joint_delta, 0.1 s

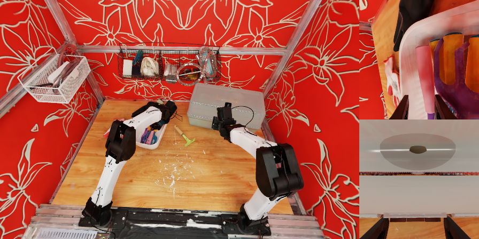R joints 14 98 63 -8 20 17, 462 -250 123, 75 -17 -64, -22 -98 1, 68. L joints -28 138 119 -64 -47 -6, 486 178 75, 41 60 -68, -17 -69 -71, 31. Camera -98 -34 794, 65 3 -76, 4 -100 -1

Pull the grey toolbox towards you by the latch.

R500500500500500500487 L497503507493501497499
